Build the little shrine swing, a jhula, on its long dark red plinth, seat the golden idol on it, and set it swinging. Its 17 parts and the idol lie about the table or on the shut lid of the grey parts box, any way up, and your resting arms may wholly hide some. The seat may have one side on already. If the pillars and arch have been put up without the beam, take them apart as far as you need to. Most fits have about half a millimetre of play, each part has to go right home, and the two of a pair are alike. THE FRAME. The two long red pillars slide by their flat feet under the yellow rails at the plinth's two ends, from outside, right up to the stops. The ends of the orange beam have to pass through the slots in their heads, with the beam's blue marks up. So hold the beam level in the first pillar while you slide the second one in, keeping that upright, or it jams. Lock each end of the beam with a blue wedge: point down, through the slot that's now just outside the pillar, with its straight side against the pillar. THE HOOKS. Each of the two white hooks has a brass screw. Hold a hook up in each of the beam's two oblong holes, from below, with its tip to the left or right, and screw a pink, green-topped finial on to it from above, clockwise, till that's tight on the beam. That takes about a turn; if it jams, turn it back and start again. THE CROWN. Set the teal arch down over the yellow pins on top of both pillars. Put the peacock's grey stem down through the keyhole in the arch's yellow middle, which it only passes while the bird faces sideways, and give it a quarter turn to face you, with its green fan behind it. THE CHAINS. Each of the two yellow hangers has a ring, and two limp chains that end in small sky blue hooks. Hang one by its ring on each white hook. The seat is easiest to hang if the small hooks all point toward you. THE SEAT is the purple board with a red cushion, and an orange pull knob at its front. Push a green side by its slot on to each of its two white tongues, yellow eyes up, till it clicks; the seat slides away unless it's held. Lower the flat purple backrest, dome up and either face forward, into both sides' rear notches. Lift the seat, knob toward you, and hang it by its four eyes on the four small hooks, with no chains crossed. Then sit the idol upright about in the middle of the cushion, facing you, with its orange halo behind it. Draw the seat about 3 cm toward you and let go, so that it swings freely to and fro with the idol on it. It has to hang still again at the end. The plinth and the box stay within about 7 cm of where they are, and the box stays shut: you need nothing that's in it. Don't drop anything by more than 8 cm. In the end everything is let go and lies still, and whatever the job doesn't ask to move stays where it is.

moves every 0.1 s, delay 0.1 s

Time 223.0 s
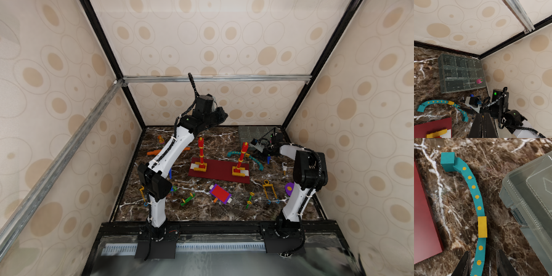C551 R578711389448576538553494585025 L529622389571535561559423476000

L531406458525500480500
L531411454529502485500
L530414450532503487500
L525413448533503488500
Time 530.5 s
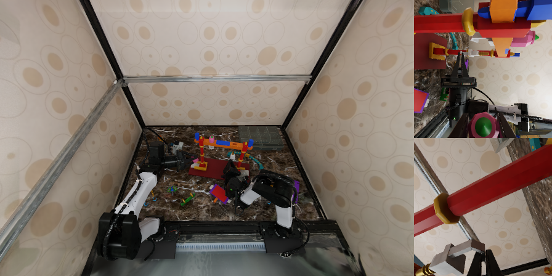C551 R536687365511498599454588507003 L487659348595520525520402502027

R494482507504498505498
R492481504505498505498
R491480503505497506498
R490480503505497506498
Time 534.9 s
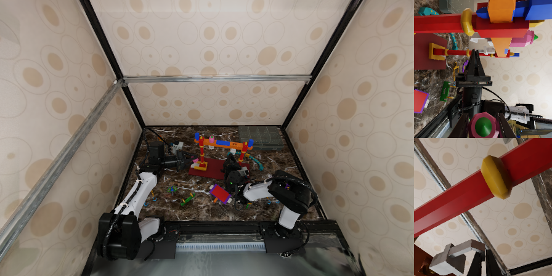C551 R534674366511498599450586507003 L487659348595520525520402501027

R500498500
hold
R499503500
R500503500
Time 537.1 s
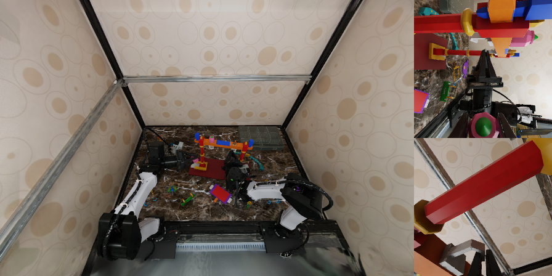C551 R534667366511500599450586506003 L487659348595520525520402501027

R499494500502499502498
R499494500
R500494500
R500494500
R500494500
R500494500
R500494500
R500494500 L500504502499492505490
R500495500 L500508505498485510490
R500495500 L503507501499478514490
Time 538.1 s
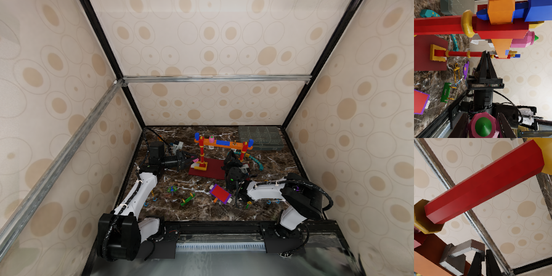C551 R534667366511500599450586506003 L489658348592524532525403500027

R500495500 L504509499499473516490
R500495500 L500507495500470513490
R500495500 L494504496501468511490
R500496500 L484499496502466507490
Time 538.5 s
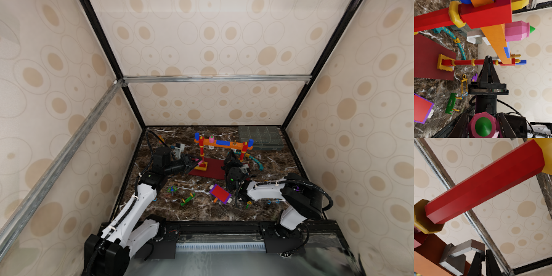C551 R534667366511500599450586506003 L493656343582531548535406499027

R500495500 L479494496504465504490
R500496500 L474481496507467501490
R500496500 L472469497510469500490
R500496500 L484466513513475511490
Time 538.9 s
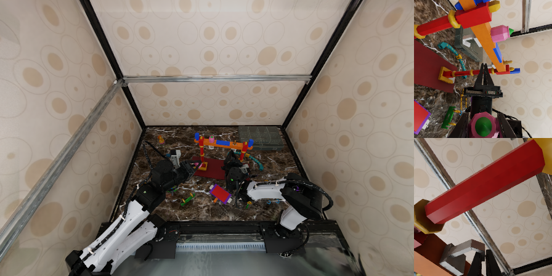C551 R534667366511499599450586506003 L490648335567525570537407497027

R500496500 L497461526515481522490
R500496500 L515459543517487534490
R500496500 L527463550518491542490
R500496500 L537472550519494546490
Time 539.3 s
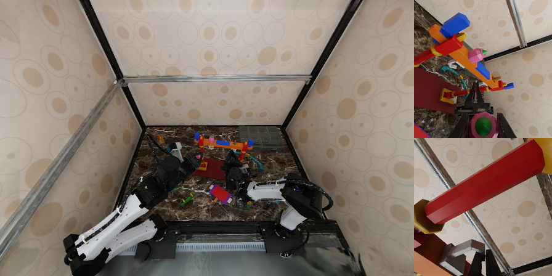C551 R534667365511499599450586506003 L497637345554529579558419490027

R500496500 L541477548519496548490
R500496500 L544484543519497549490
R500496500 L547488542519497549490
R500496500 L550499537517499548490
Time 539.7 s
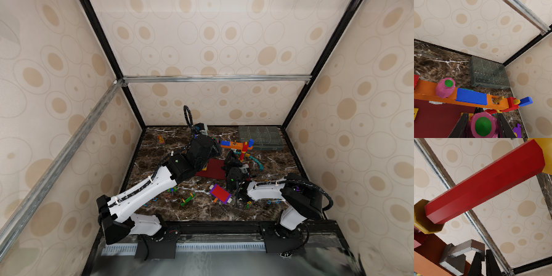C551 R534667365511499599450586506003 L517632359541537584587455477027

R500496500 L552507533516499547490
R500496500 L542510523512500536490
R499496500 L533507515510501525490
R500496500 L515510508506500515490
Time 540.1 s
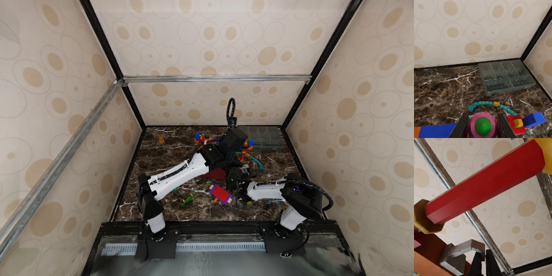C551 R534667365511499599450586506003 L536636366532540586595492469027

R500496500 L505511507504499507490
R500497500 L499510506503497503490
R499497500 L498513506502497503490
R500497500 L497510505502497503490
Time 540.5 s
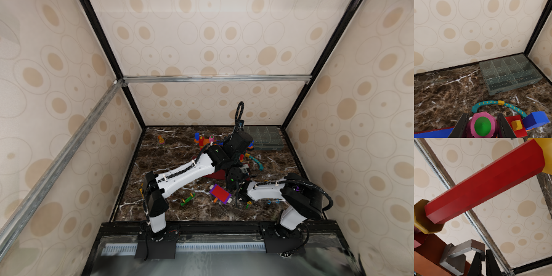C551 R534667365511499599450586506003 L538640367531540586594498467027

R500497500 L497504505502497502490
R500497500 L497501505502497501490
R500497500 L496501505502497501490
R500497500 L497501504502497501490
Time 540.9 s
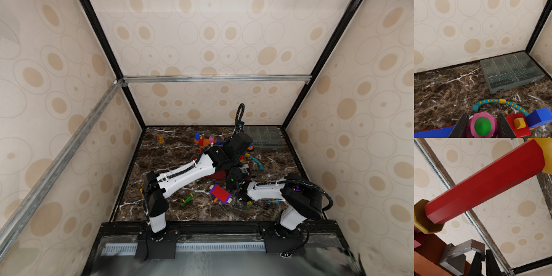C551 R534667365511499599450586506003 L538641367531540586594499467027

R500497500 L496501504502497501490
R500497500 L497501504502497501490
R500497500 L498501503
R500497500 L498501502
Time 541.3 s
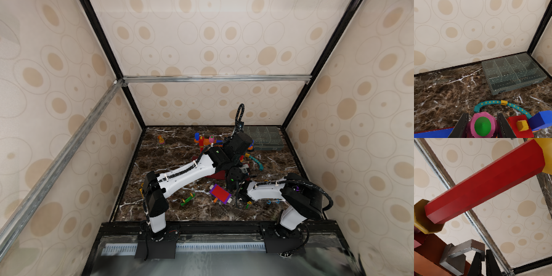C551 R534667365511499599450586506003 L537641367528539588595500469027

R500497500 L499502501
R500497500 L500502501
R500497500
R500497500
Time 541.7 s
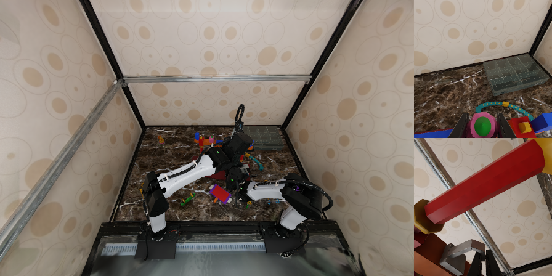C551 R534667365511499599450586506003 L537641368528538588595500470027

R500497500
R500497500 L501501500
R500497500 L501502501
R500497500 L501504501
R500497500 L501507501501500500490
R500497500 L501509501
R500497500 L500510501
R500497500 L500505501501500500490
R500497500 L500503500
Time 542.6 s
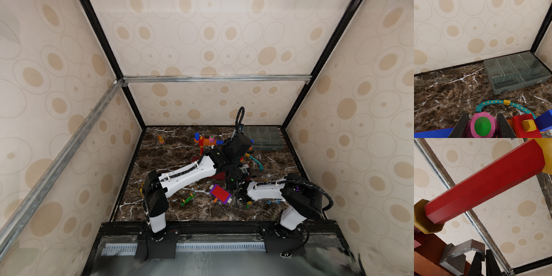C551 R534667366511499599450586506003 L537645368527539588595502470027

R500497500 L500504500
R499497500 L499506500
R499497499 L500500500
R499497499 L500500500500500500490
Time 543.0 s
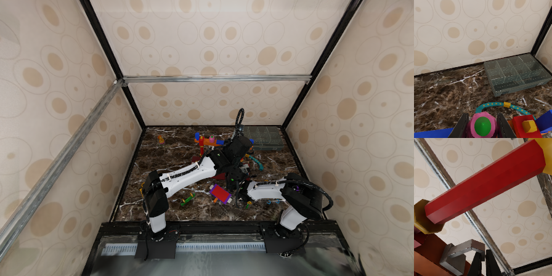C551 R534667366511499599450586506003 L537645368527537589596501471027

R499498499
R499497499
R499497499 L500501500
R499497500 L499501501
R499498500 L499504501
R499498500 L499506501
R499498500 L499508501
R499498500 L500500500
R499498500 L500500500500500500490
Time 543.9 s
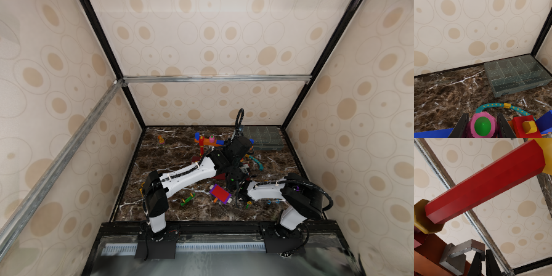C551 R534667366511499599450586506003 L537645368527536589596501471027

R499498500
R499498500
R500498500 L500500500
R500498500 L499499499
R500498500 L499496499499500501490
R500498500 L499494499499501502490
R500497500 L499490500
R500498501 L500487501498501501490
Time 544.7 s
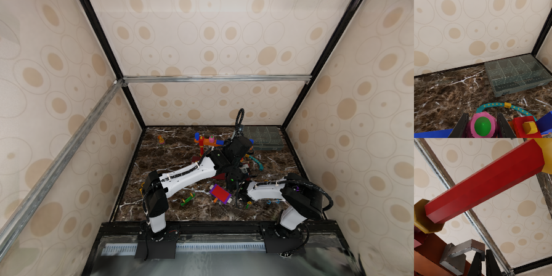C551 R534667365511499599450586506003 L537644368526537589596502471027

R500498501 L500487502
R500498501 L500489503
R500498501 L499497502499501500490
R500498501 L500503502
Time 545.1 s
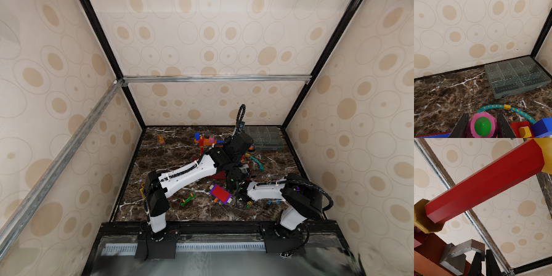C551 R534667365511499599450586506003 L537640368526536589596502471027

R500498501 L500506502
R500498501 L500508501
R500498501 L500508501
R500498501 L500505501
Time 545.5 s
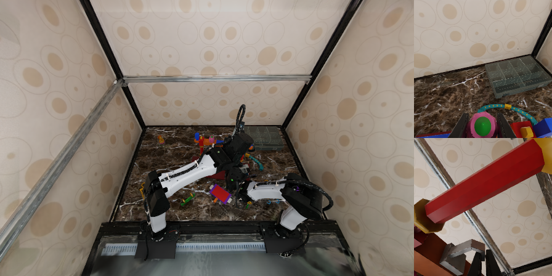C551 R534667365511499599450586506003 L537642368526538589596503471027

R500498501
R500498501
R500498501
R500498500
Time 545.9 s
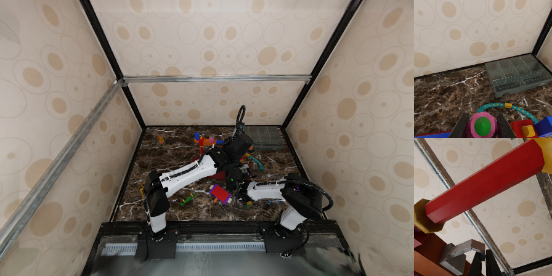C551 R534667365511499599450586506003 L537642369526538589596503471027

R500498500 L500498500
R500498500 L500497500
R500497500 L499497500
R500498500 L499497500
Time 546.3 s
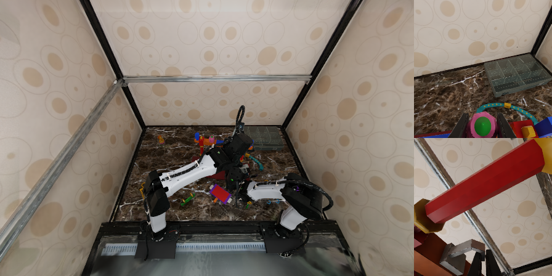C551 R534667365511499599450586506003 L538643369527538589595502470027

R500498500 L499497499
R500498500 L499497499
R500498500 L499498499
R500498500 L499498499
R500498500 L499498499
R500498500 L499497499
R500498500 L499498499
R500498500 L499498499
R500497500 L499498499
R500498500 L499498499
R500498500 L499498500
R500497500
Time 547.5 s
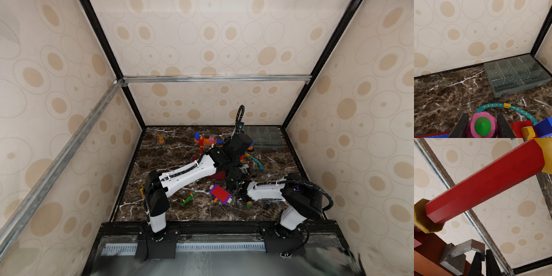C551 R534667365511499599450586506003 L537642369527537589595502470027

R500498500
R500498500
R500498500 L500501500
R500498500 L500502500
R500498500 L500504500
R500497500 L499506500
R500498500 L499508500
R500498500 L500507500
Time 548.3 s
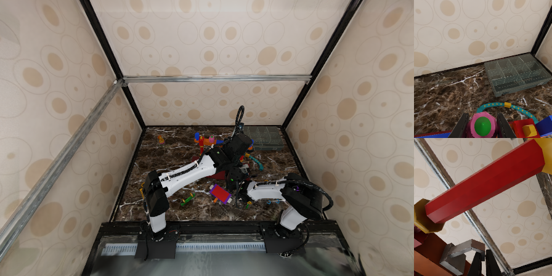C551 R534667366511499599450586506003 L537644369527538588595502470027

R500497500 L501508500
R500497500 L501509500
R500497500 L501511500
R500498500 L501513500
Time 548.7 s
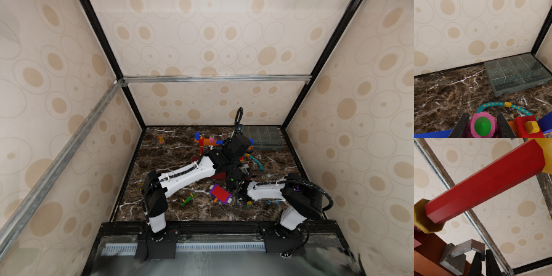C551 R534667366511499599450586506003 L536645368527537589595501470027

R500498499 L502514500
R500498499 L502515499
R500497499 L502511499
R500497499 L502512499
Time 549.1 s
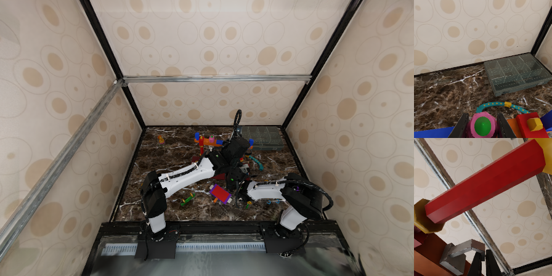C551 R534667366511500599450586506003 L536646368528536589595500470027

R500497499 L501513500
R500497499 L501513500
R500497499 L500512500498500502490
R500498499 L501513499498500503490
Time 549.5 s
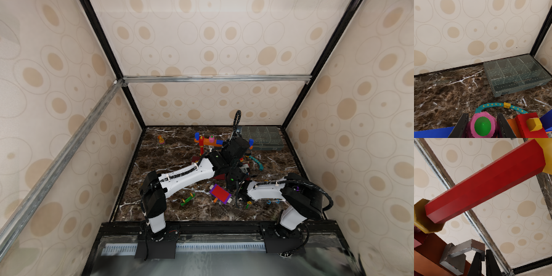C551 R534667366511500599450586506003 L537646368528536589595500470027

R500497499 L501512499498500503490
R500497499 L501512499498500503490
R500498499 L500511500498499503490
R501498500 L500509500
